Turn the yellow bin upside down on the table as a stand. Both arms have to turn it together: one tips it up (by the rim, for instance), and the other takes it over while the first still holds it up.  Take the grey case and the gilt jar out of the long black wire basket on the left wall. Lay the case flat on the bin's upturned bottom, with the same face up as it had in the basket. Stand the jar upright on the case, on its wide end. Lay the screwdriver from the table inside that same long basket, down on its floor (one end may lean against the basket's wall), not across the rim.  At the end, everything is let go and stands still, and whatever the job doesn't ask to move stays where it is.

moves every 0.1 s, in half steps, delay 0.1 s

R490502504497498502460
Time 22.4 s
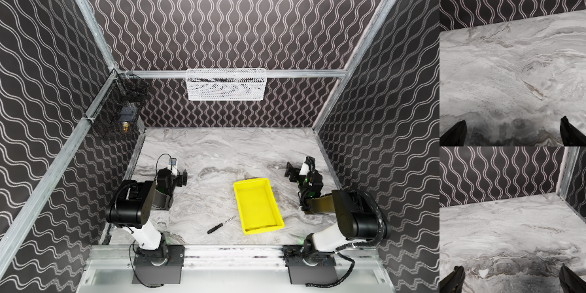C551 R595692379512525596599508486093 L438706378503543590599510492093

R484504508493496504460
R460510519485490507471
R439508527481486512491
R421506532475484516500
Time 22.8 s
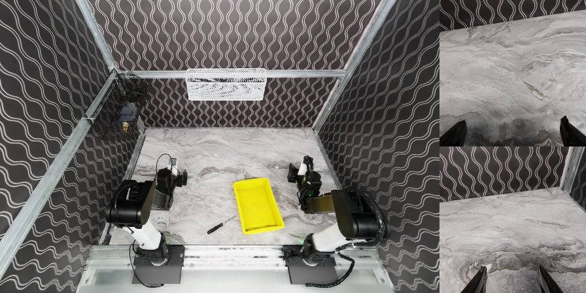C551 R592694380509530595599508488048 L438706378503543590599510492093

R416512528469484518500
R428514517469488515500
R429518507465488513500
R423520499463488512500
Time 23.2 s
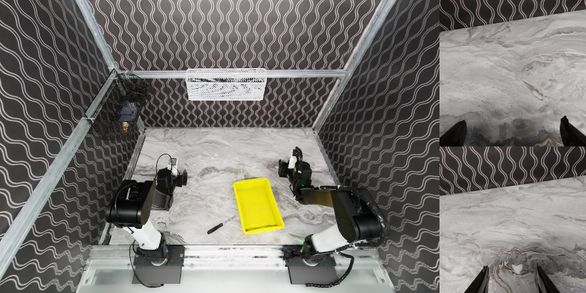C551 R579695385497541591599514497046 L438706378503543590599510492093

R428514498467488511500
R425508493466488510500
R422510486460488509500
R425510483462488507500
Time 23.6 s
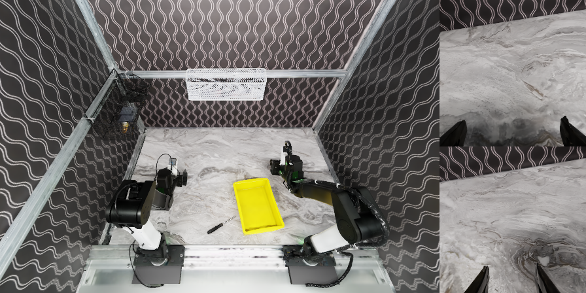C551 R567696386489554583598518501046 L438706378503543590599510492093

R425510474461490506500
R424518463457490503500
R428520461457490503500
R428514453458490501500
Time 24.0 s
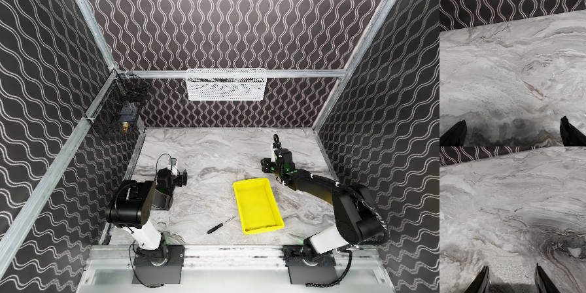C551 R554695384481565573597522505046 L438706378503543590599510492093

R431510447457492499500
R434508445458492498500
R437506438456492495500
R441508429455492493500
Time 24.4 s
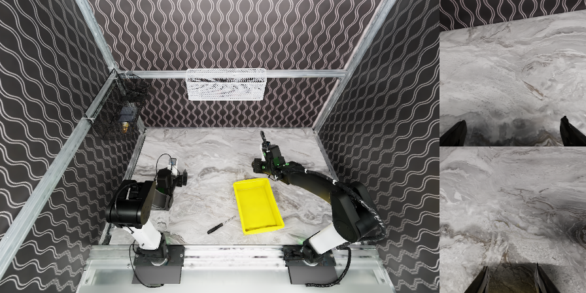C551 R542694378477576561597523508046 L438706378503543590599510492093

R444508427457492492500
R449508419456492490500
R454510413455494486500
R457508414457494485500
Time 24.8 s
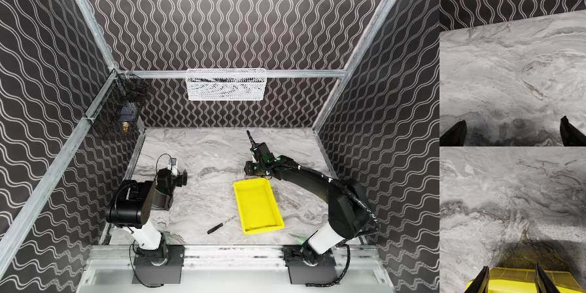C551 R532693369477586546597521509046 L438706378503543590599510492093

R462510406458494482500
R470510401458496482500
R477510401459496481500
R482510398462496477500
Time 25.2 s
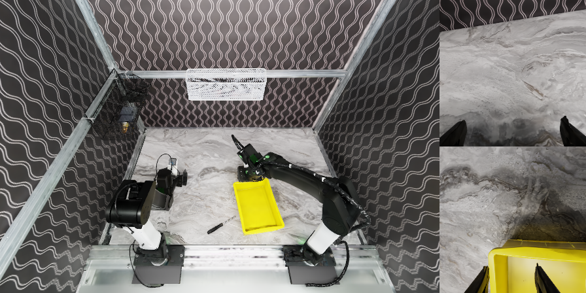C551 R523693358481594530598516511046 L438706378503543590599510492093

R487510397462498474500
R492510401465498475500
R502508425473500479500
R510506434475502480500
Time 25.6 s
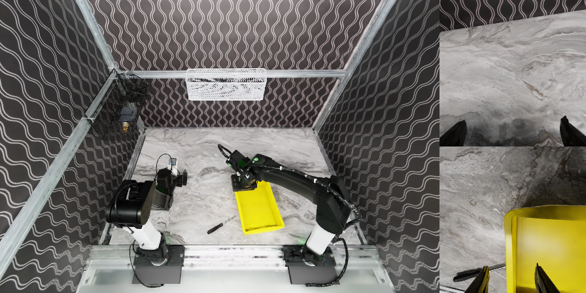C551 R518694344488598515599510514046 L438706378503543590599510492093

R510502441478502481500
R505500445481500481500
R506502449483498485500
R509502454484500486500
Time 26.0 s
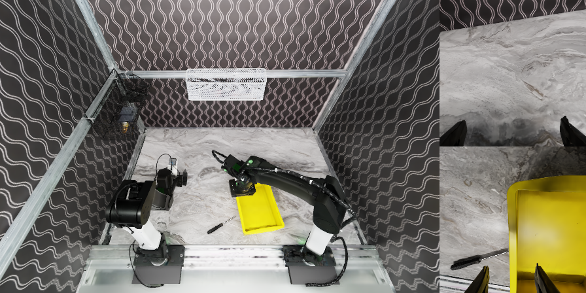C551 R518694338494599509599505514046 L438706378503543590599510492093

R510500460485500488500
R508500464487500487500
R506500465487500487500
R506500465488500489500
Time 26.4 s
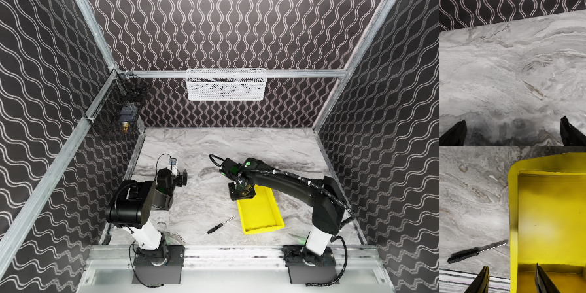C551 R518695334497600505599502514046 L438706378503543590599510492093

R509500466488500489500
R511498472491500489500
R510498479492500491500
R509498485492500491500
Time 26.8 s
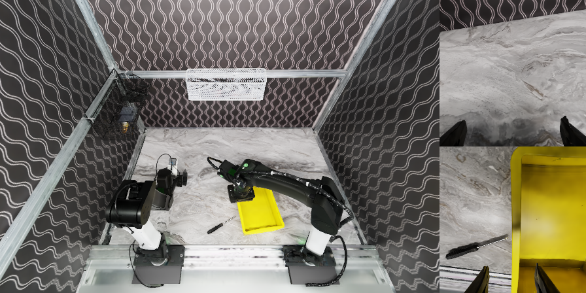C551 R518695331499600503599500515046 L438706378503543590599510492093

R509498485493500493500
R509498485493500493500
R509500487494500494500
R505500490495500496500
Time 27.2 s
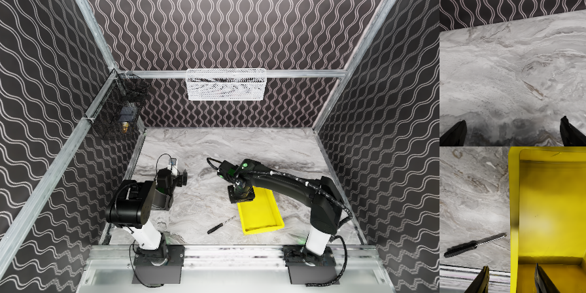C551 R518695330501600501599499515046 L438706378503543590599510492093

R504500495
hold
hold
hold
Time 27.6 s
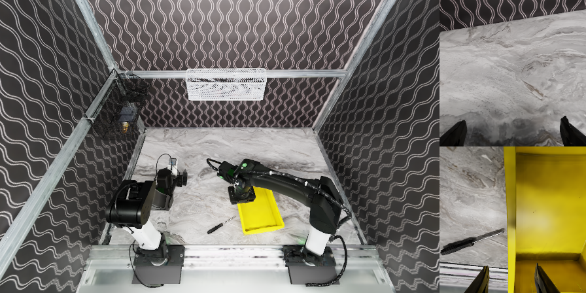C551 R519695329503600499599497515046 L438706378503543590599510492093

hold
R498508501
R497518499
R498540497
R498562494
R501554494
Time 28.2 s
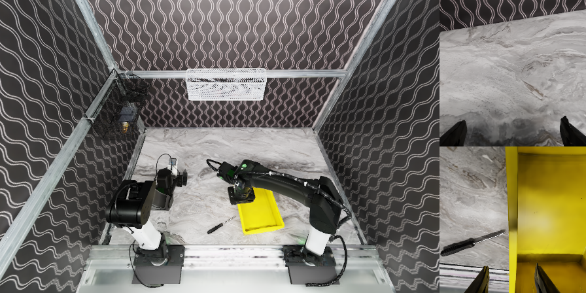C551 R519697329503600499599497515046 L438706378503543590599510492093

R497550499
R493544504
R495548503
R496540500
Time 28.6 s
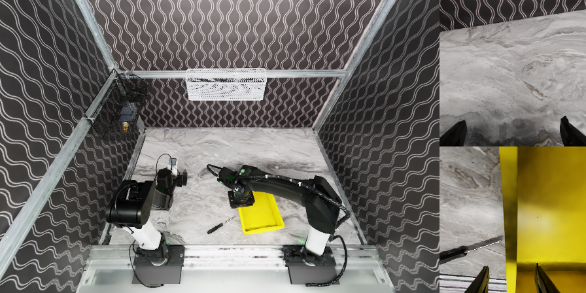C551 R519704328503600499599497515046 L438706378503543590599510492093

R497536502
R498530501
R500532500
R500532500
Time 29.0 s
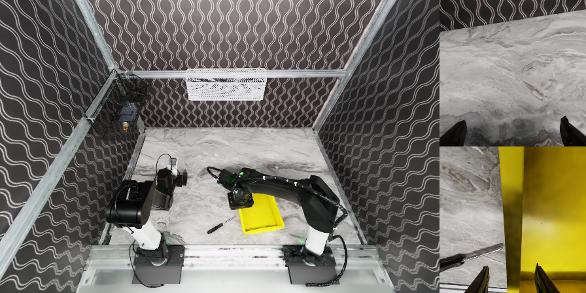C551 R519708328503600499599497515046 L438706378503543590599510492093

R502530499
R502528499
R503526498
R502522499
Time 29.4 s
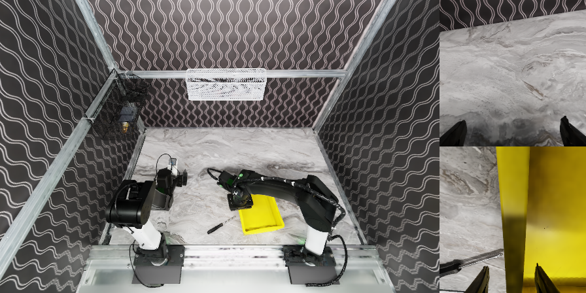C551 R519711328503600499599497515046 L438706378503543590599510492093

R503518498
R503514498
R505512497
R505512497
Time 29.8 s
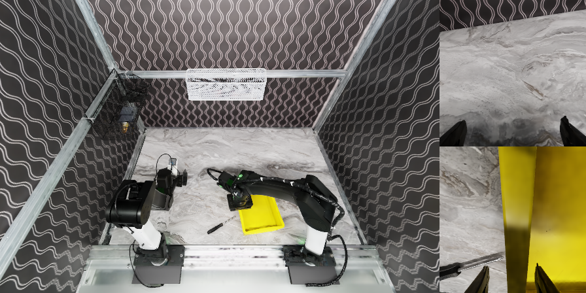C551 R518711328502600500599498515046 L438706378503543590599510492093

R505512497
R505510497
R502506499
hold
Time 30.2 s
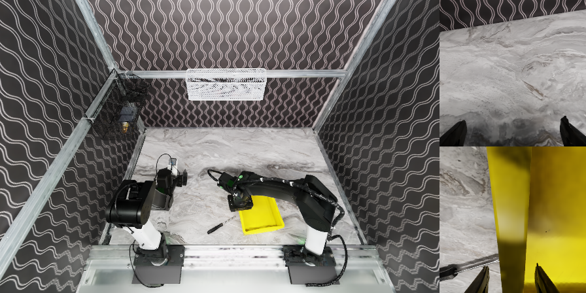C551 R519713328503600499599497515046 L438706378503543590599510492093

hold
hold
hold
hold
R500500500499498498460
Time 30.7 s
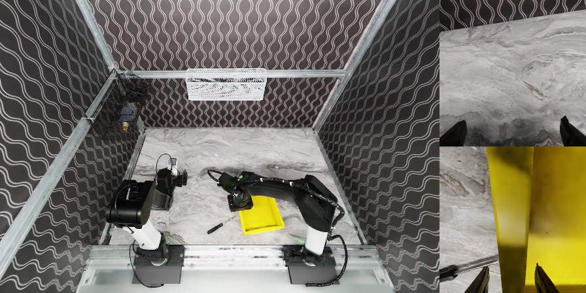C551 R519713328502600500599498515046 L438706378503543590599510492093

R502500499499498498460
R500500500500498500477
R500498500500500500492
R498498501500500500493
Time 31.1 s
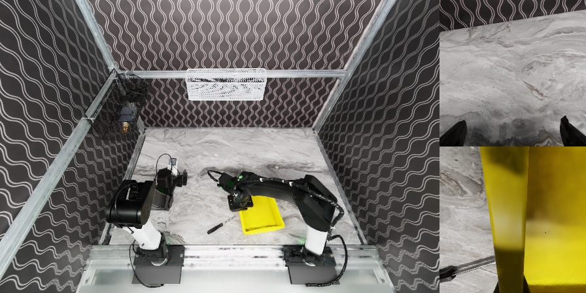C551 R519713328503600500599497515009 L438706378503543590599510492093

R498498501500500500493
R498494501 L503498498
R498488501 L508494497
R496472509500500507493 L514490496
R493456519499502513493 L519482493502502499500
R489432535498506523493 L525474491
R483412548497506533493 L526472488502502496500
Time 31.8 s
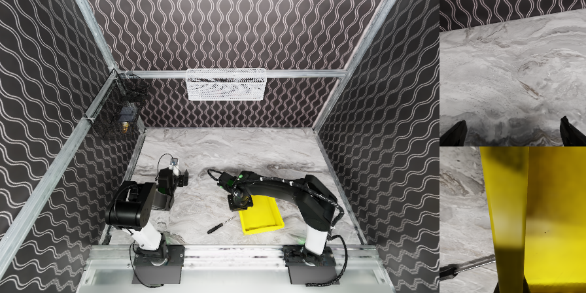C551 R519712329502600498599498514009 L441704378504543590599510491093

R486418542499504529493 L521482489
R485412543500504533493 L522484486
R486408545498504537493 L525486484496500498500
R485412540498504537493 L525484484
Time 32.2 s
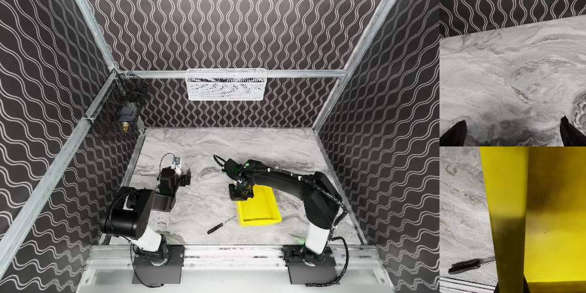C551 R516704336488599495599512508009 L445701377506542591599509489093

R484406550500506540493 L524478482498500497500
R481402552500506545493 L526478481498500497500
R480408543500504540493 L523480483
R479406549502506544493 L525478479500500496500
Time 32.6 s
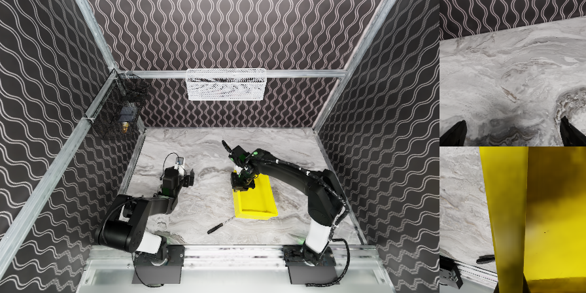C551 R514696344472596493596528502009 L450697374509542590599509486093

R476404551501506547493 L524476475
R479418542500504540493 L519478478
R477416550500506545493 L517476470500498496500
R473418558499508550493 L516478462498498497500
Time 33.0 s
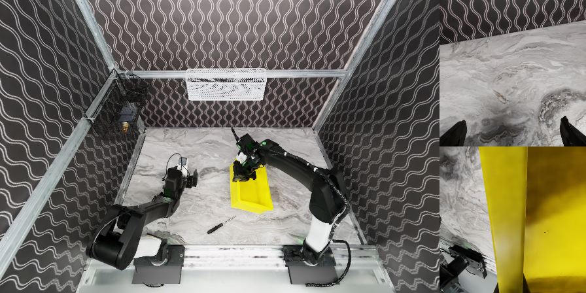C551 R513687352455589493589544495008 L455692371511540591598507484093

R474434545500504540493 L512484466
R470436554500508545495 L509482459498498497500
R468436561499510548495 L507484451494498499500
R465430572498514556495 L510478437496500498500
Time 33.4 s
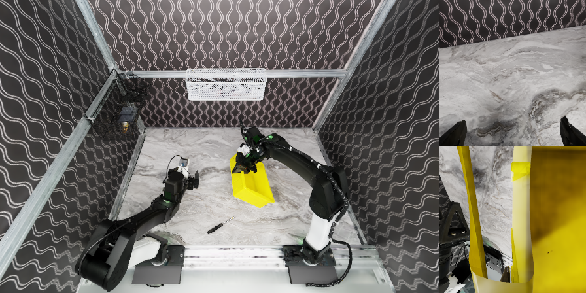C551 R511681358441580494580558489006 L458688366513539591598506483093

R465424584499516562495 L509472433496500498500
R465422586500518564495 L510480434494500499500
R463420583501518566495 L512488438491498501500
R463426580500518564495 L520488449491498501500
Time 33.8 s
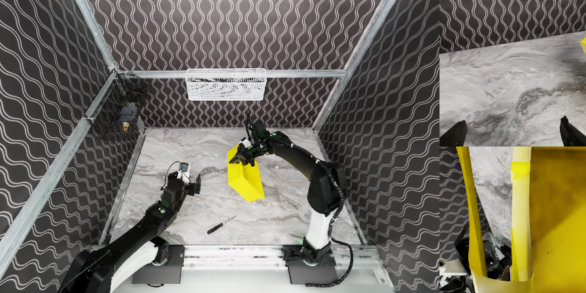C551 R507676369423564498563575478006 L462680356519535592598504479093

R467434578500518564495 L526478460493496500500
R468440580499518562495 L539462480496496498500
R470438580500518564495 L549450495501494494500
R474432578504518562495 L551452510503494493500
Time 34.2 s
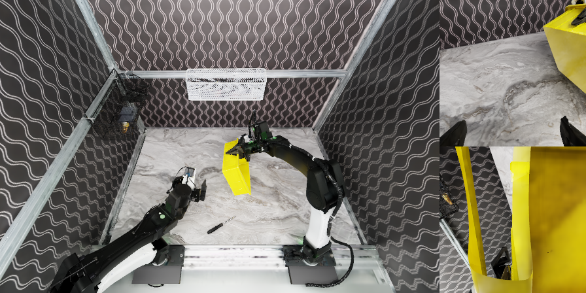C551 R503674380410544506540586467006 L470676349523537590597503474093

R478426571508518557495 L548460517502492496500
R485422559511514550495 L538466519504492495500
R489422550513512544495 L533462519505494492500
R494426539515510538495 L528458518508494490500
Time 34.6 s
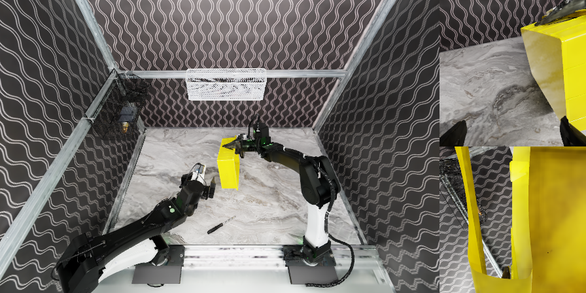C551 R499672390404525515517590459006 L478674351522540589596504474093

R499434532516508533495 L528460518508496490500
R501442528514508526495 L526464514508496490500
R503448524514508522495 L520466513506496491500
R504452521515508519495 L519464514506496491500
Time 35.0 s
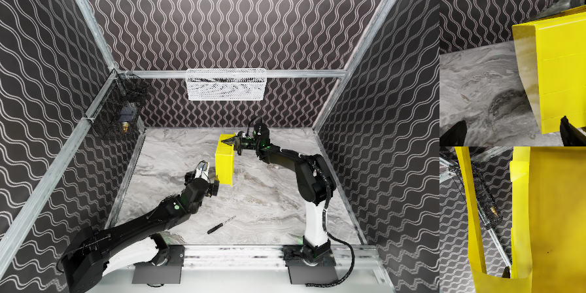C551 R497669394403514519505591458006 L482672352522539589597504474093

R506454520513508517495 L519464514506496491500
R506458520515508516495 L520468513506498491500
R507460519514508515495 L519470512506498491500
R507462515515506512495 L515472509506498491500
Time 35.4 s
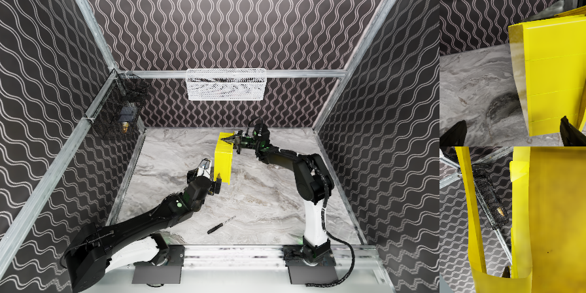C551 R496667395403509521500591458006 L484671353522539589597503474093

R508462512514504510495 L511472507506498491500
R508462509515504509495 L509472506506498491500
R508462509515504509495 L507472507506496491500
R508464509514504508495 L507472507506496491500
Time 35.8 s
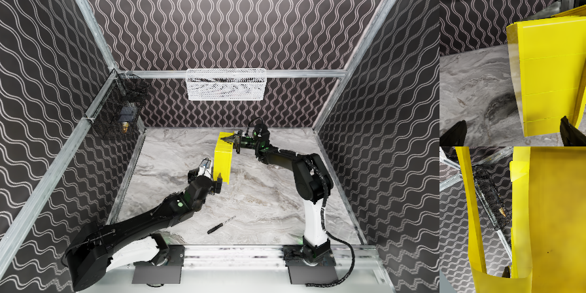C551 R496667396403508521498591458006 L484671354523538589597503474093

R508468509514504508495 L506472506505496492500
R507472507510504505495 L506478506506498494500
R503478505509502504495 L502488503
R501486502
